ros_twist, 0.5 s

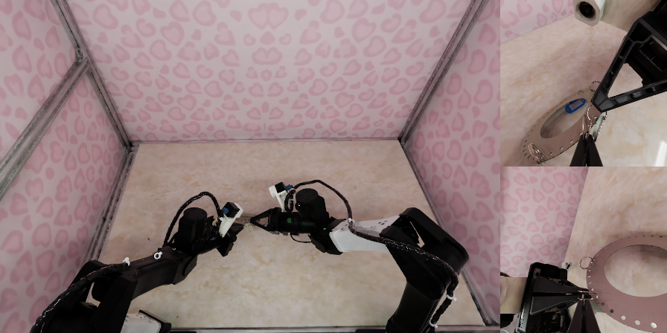R 303 50 124, 24 92 -32, 28 -38 -88, 1. L 292 96 104, 54 -71 -46, -79 -62 2, 2. Camera -123 56 879, 64 1 -77, -1 -100 -1

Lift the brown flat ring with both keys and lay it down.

right_twist: {linear: {x: 0.019, y: -0.008, z: 0.006}, angular: {x: 0.17, y: 0.39, z: -0.01}}
right_gripper: {position: 0.000}
left_twist: {linear: {x: 0.016, y: -0.007, z: 0.012}, angular: {x: -0.31, y: -0.13, z: 0.02}}
left_gripper: {position: 0.000}
